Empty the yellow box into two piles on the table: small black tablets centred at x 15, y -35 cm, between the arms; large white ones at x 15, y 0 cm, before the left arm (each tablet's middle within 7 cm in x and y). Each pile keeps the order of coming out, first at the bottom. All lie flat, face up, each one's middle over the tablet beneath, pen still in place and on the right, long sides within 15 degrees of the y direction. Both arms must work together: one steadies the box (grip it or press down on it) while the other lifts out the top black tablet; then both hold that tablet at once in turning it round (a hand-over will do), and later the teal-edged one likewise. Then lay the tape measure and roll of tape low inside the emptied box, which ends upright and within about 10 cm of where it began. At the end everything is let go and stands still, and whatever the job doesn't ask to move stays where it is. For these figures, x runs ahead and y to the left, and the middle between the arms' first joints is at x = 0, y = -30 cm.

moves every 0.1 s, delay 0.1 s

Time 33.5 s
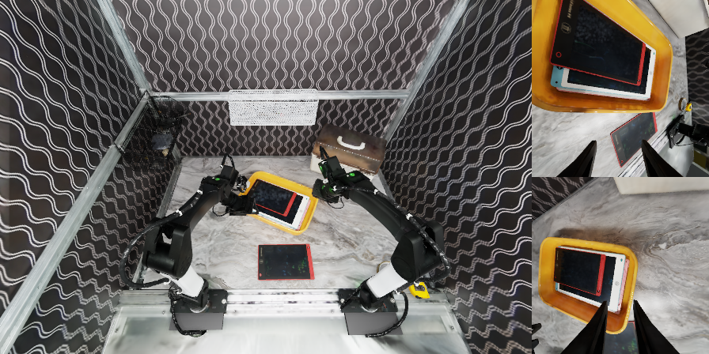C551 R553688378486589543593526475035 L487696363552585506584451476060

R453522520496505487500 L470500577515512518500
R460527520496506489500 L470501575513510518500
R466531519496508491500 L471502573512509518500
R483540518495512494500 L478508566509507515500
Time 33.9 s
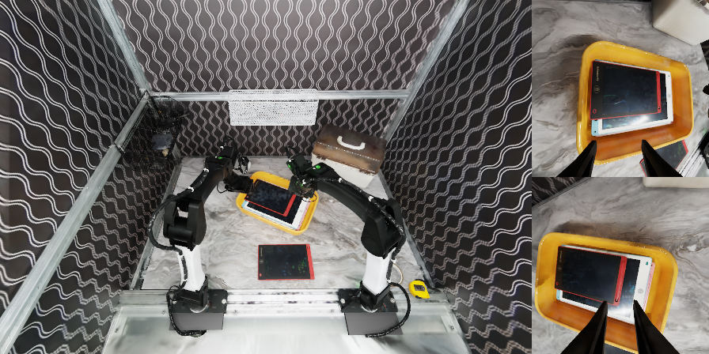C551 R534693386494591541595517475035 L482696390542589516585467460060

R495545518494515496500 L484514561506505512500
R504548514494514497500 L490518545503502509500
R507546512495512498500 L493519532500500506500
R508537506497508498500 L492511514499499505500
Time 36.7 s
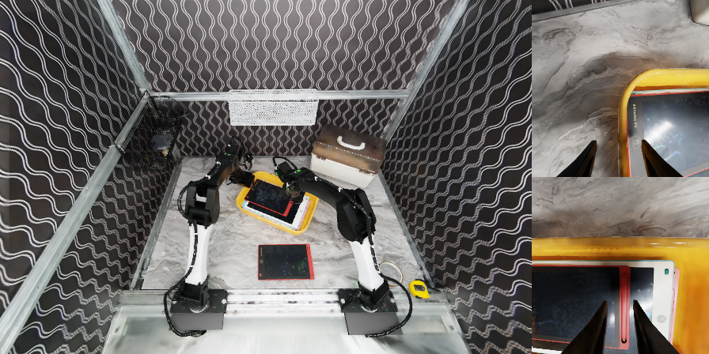C551 R532714392506594533591509459035 L480717412532592521586480453060

L501496502
L501498501
hold
hold
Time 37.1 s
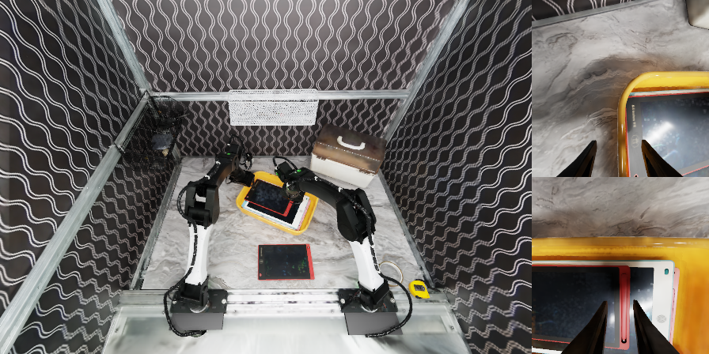C551 R532714392506594533591509459035 L480715412532592522586481453060

hold
R498507499500501500500 L501500500500500500460
R496514498499503499500 L501500500500500500460
R498523494497502499500 L500500500500500500460
R499529490495501499500 L500500500500500500480
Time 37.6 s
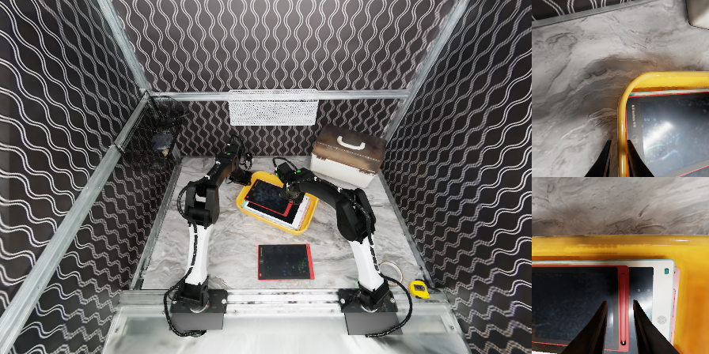C551 R532716391506594532590508457035 L480715412533592521586480453015

R500524490495500499500 L499500501501500501492
R499517492496500499500 L498501501501500501493
R497516493496500500500 L499501501501500501493
R495516494496500501500
R480512502499499505500
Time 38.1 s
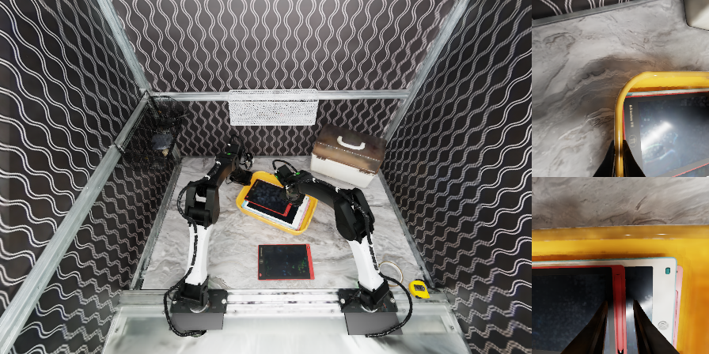C551 R532719390508595531590507456035 L480715412533592521586480453009

R465508511502498509500 L501501500
R458511511503496514500 L503502499
R456514507503495518500 L506502498
R464521498500495519500 L507503497
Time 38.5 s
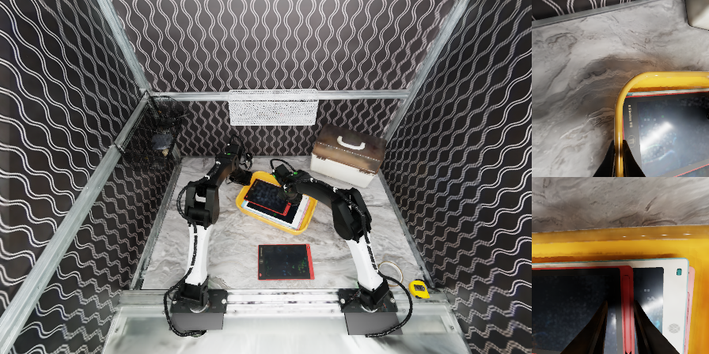C551 R529719392506594533589510456035 L480715412532592522586481454009

R467527492499495520500 L509503496
R464523494498494520500 L512504495
R460520496498493519500 L514504494
R449511502500491522500 L520505491
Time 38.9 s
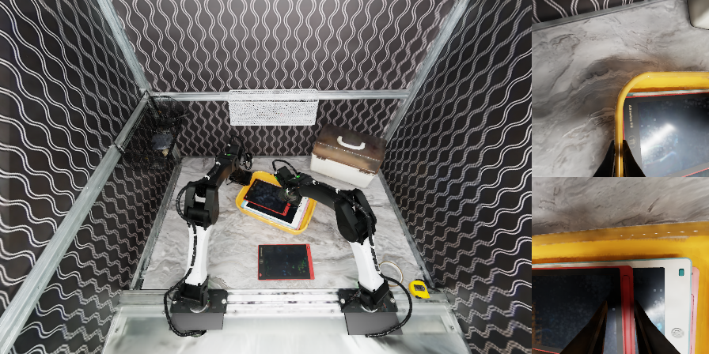C551 R529719393502592539589516457036 L479715412531592524587483454009

R437502509503490527500 L525507488
R433495512506489528500 L528507487498501498493
R429488515508488530500 L531508485497502497493
R428473521512489530500 L531508485495503496493
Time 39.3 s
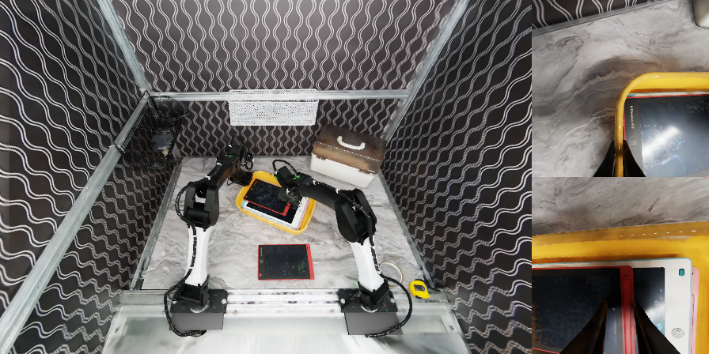C551 R529719393501592539589517457036 L479715413527592527589487456009

R427457526515489531500 L531508485495504495493
R423437533520489533500 L532507484494504494493
R419417540525489536500 L532508484494504494493
R420409541530489539500 L533508483494505493493
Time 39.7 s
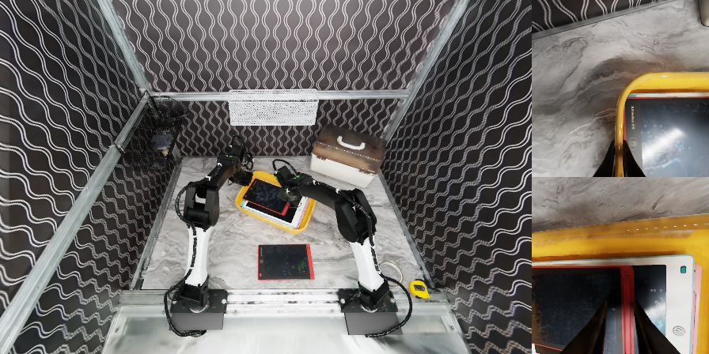C551 R528718393499592538588519457036 L478715413524593529590490458009

R423404541533490542500 L535508481493507492493
R426404536535490544500 L538507480492508491493
R429401532536490547500 L540508479492508490493
R432402529535489548500 L539507479492508490493
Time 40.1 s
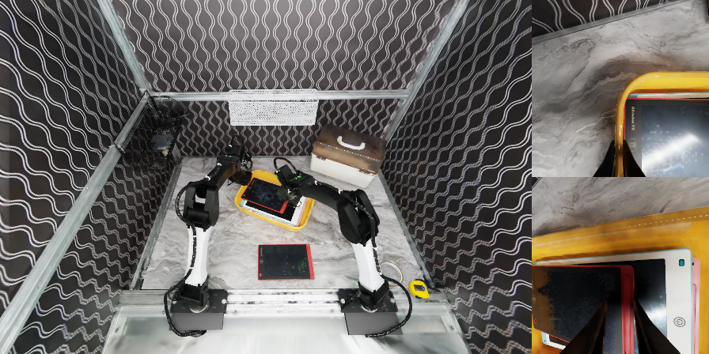C551 R526716394493590544587527459036 L477715414522593531591492459009

R435405526534489547500 L538507479492508490493
R439410524532489545500 L537507480492508490493
R443415521531490544500 L536506481492508490493
R447418518529490543500 L534506482492508490493
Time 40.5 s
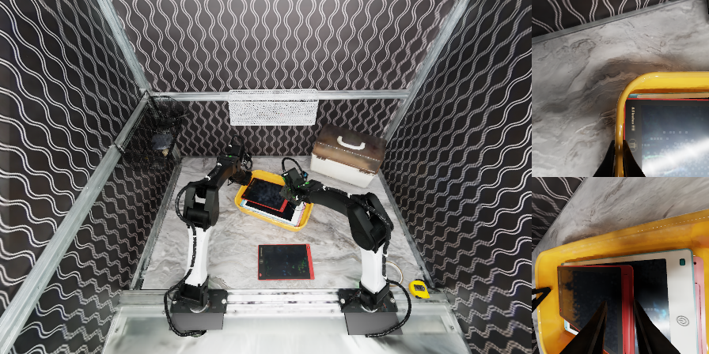C551 R526712394482582554581543461036 L477715414522593531591492459009

R450419515528490543500 L532505482492508490493
R456425511526489543500 L529505484492508490493
R461432507524488543500 L526504486492508490493
R464439504519486541500 L522503488492508490493
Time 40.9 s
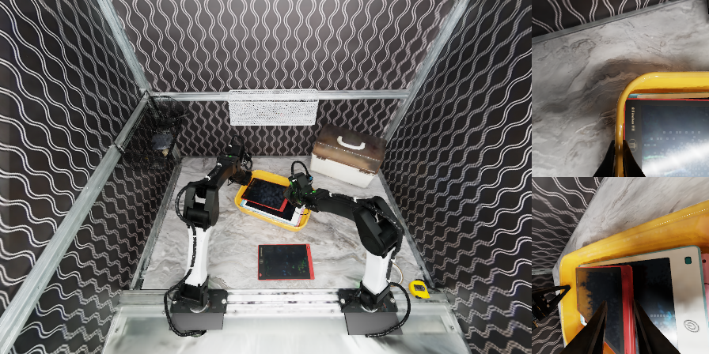C551 R527710394470572563571561464036 L477715414522593531591492459009

R467445502513483538500 L517502490492508490493
R466446505510480537500 L515501493493508490493
R469449508509479535500 L512500497494508490493
R471460513508481532500 L513500498495508490493
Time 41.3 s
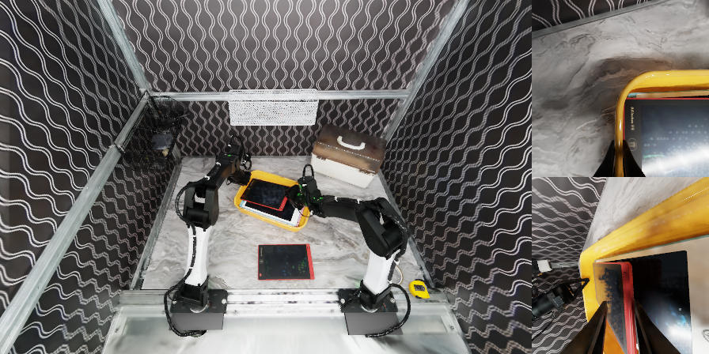C551 R524708393448560561554578470036 L476715413522594527591491459009

R476477517507484527500 L515500498496507490493
R483488513505488518500 L516500497497507490493
R486484509506491513500 L517500497497506490493
R486470507509493510500 L517500497497506490493
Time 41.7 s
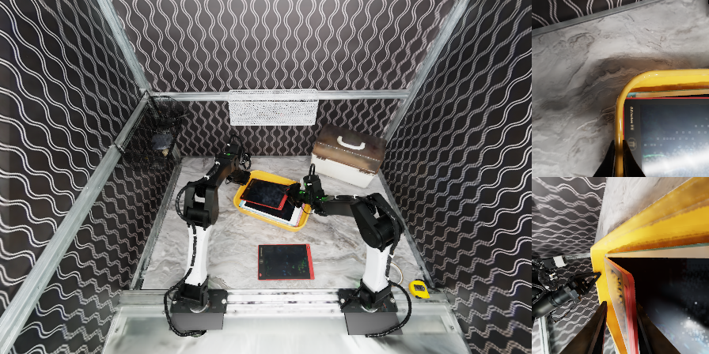C551 R521710396432550554541587472036 L475715413523594526590490458009

R486465507511494510500 L517500497497506491493
R488468507510495508500 L516500497497506491493
R489470507509495507500 L515500497497505492493
R491474506508496506500 L513500496498503492493
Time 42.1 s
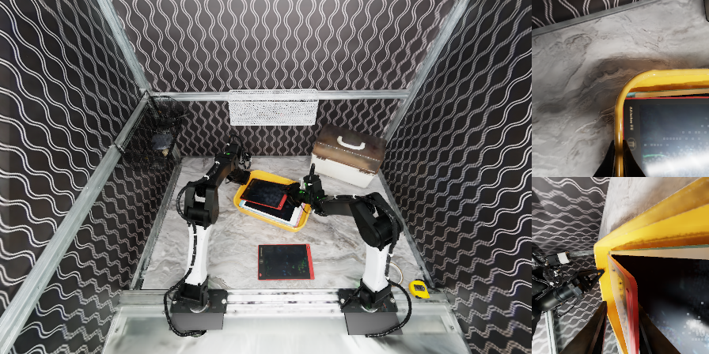C551 R519708396429546553538589475036 L476715414525594525589488456009

R494479506506498504500 L511500496498502493493
R497486504504499503500 L510500496498501494493
R500493502 L508500496498501495493
R501497501 L506500497498500496493
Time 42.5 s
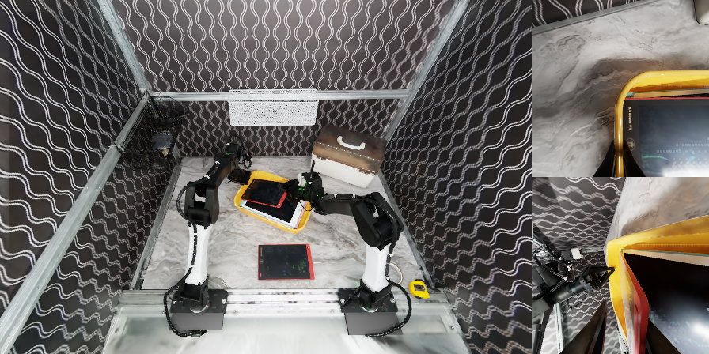C551 R517702397425539553535592481036 L478715413529593523587484453009

R502499501 L504500498
R502499501 L502500498
R502499501
hold
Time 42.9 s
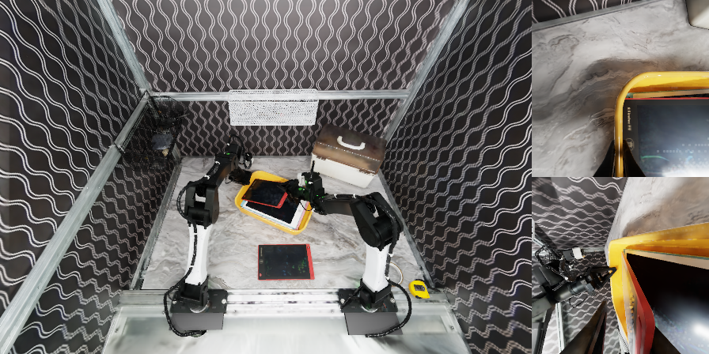C551 R517702397425538553534592482036 L479715413533592522586481453009

hold
hold
hold
R500499500500500499465 L499503500
R500499499500500500465 L500505500500500501493
